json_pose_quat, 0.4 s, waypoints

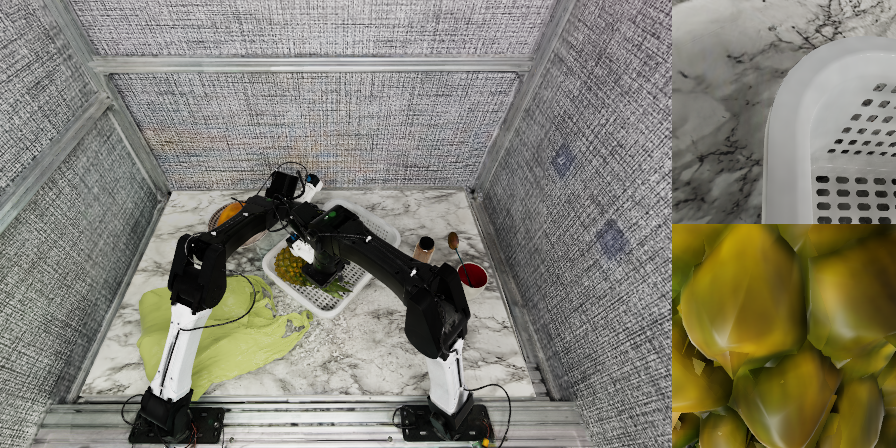R 293 -26 147, 10 10 -99, 77 -64 1, 23. L 553 -3 99, 46 -58 -67, -63 -75 22, 18. Camera -125 -58 868, 64 0 -77, -1 -100 0
{"right": {"position": [0.293, -0.026, 0.147], "rotation": [0.024, -0.904, -0.423, -0.064], "gripper": 0.023}, "left": {"position": [0.553, -0.003, 0.099], "rotation": [0.230, 0.871, -0.272, 0.338], "gripper": 0.018}}

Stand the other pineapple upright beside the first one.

{"right": {"position": [0.290, -0.056, 0.205], "rotation": [-0.104, -0.816, -0.556, -0.119], "gripper": 0.000}, "left": {"rotation": [0.228, 0.874, -0.270, 0.335], "gripper": 0.015}}
